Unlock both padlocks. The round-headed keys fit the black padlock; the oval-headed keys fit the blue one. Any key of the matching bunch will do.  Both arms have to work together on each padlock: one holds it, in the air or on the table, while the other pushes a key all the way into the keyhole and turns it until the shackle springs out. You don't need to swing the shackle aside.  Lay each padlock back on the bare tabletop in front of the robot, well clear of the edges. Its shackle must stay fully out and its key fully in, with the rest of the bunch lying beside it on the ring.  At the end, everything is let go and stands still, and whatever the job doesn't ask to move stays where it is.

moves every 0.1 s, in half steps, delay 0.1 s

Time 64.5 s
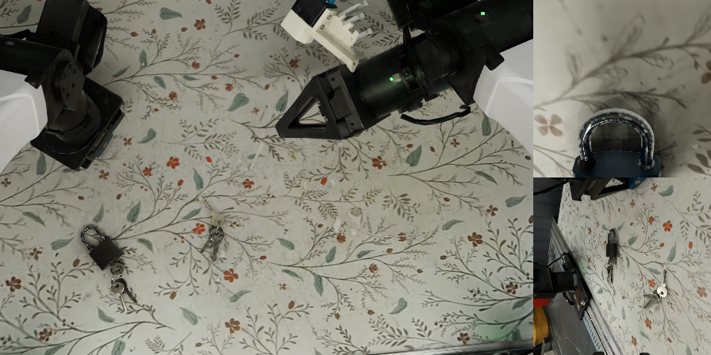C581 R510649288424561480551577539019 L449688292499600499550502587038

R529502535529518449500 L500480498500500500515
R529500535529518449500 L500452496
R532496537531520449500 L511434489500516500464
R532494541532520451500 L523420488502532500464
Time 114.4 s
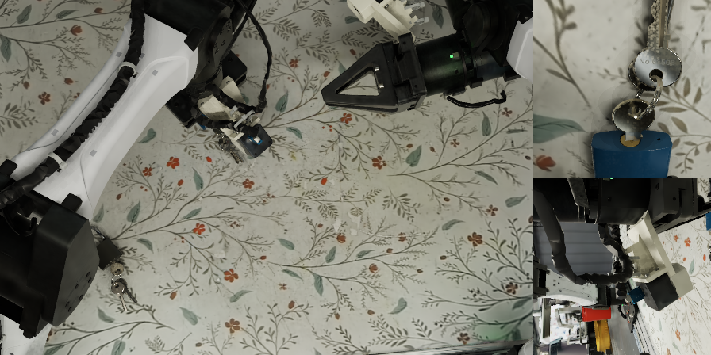C581 R520651296405523479521597513019 L485685305500600499427499432052

L495428488
L493450485494500503500
L492474483492500503500
L490496481490500505500
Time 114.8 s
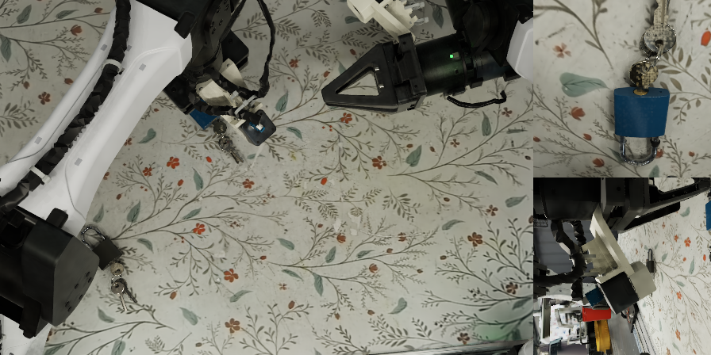C581 R520651296405523479521597513019 L485675307501600501427502432052

L493500485492500503500
L495498490
L497498492
L499498494
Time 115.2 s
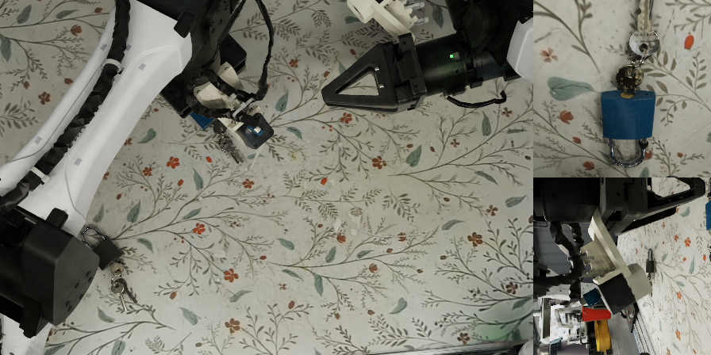C581 R520651296405523479521597513019 L484675305499600499427499432052

L500498496
hold
hold
hold
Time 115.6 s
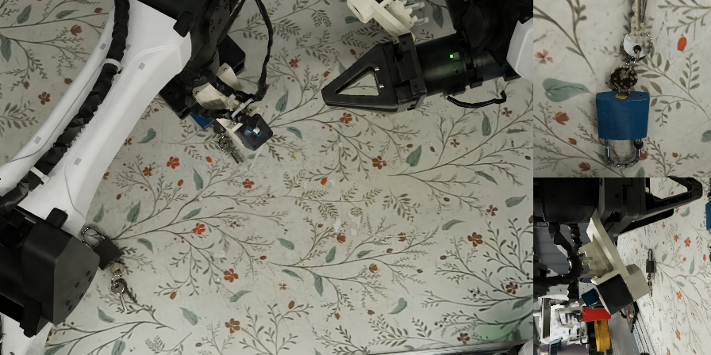C581 R520651296405523479521597513019 L484675304499600498427498432052

hold
hold
hold
hold
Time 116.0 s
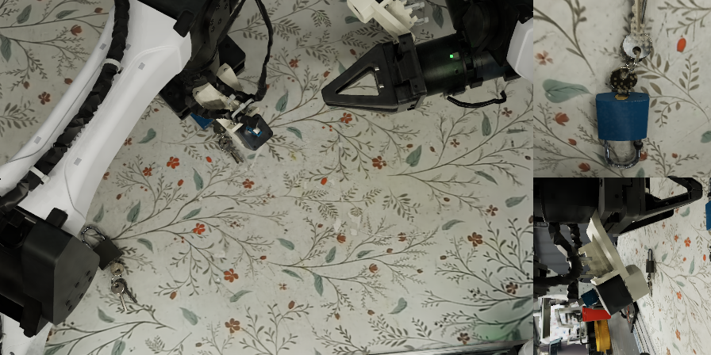C581 R520651296405523479521597513019 L484675304499600497427498432052

hold
hold
hold
hold
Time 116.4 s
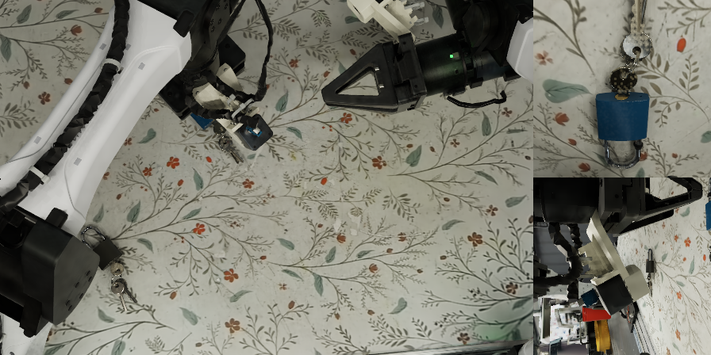C581 R520651296405523479521597513019 L484675304499600497427498432052

hold
hold
hold
hold
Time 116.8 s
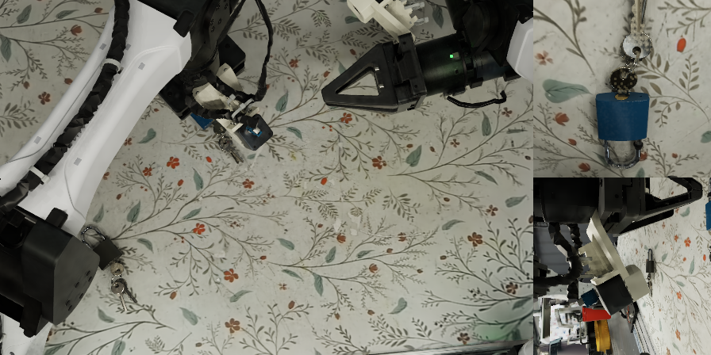C581 R520651296405523479521597513019 L484675304499600497427498432052

done
